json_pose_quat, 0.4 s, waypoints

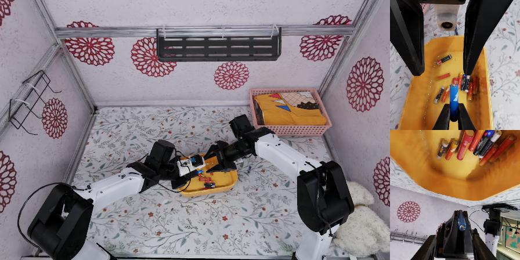R 325 -20 153, -6 77 -64, -94 -25 -22, 43. L 307 32 119, 30 -70 -65, -95 -24 -19, 9. Camera -105 1 882, 63 3 -78, 2 -100 -3
{"right": {"position": [0.325, -0.020, 0.153], "rotation": [0.332, -0.744, 0.514, 0.268], "gripper": 0.043}, "left": {"position": [0.307, 0.032, 0.119], "rotation": [0.185, 0.691, -0.589, 0.377], "gripper": 0.009}}

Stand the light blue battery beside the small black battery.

{"right": {"position": [0.326, -0.009, 0.152], "rotation": [0.348, -0.741, 0.506, 0.273], "gripper": 0.044}, "left": {"position": [0.320, 0.027, 0.143], "rotation": [0.178, 0.666, -0.588, 0.423], "gripper": 0.000}}
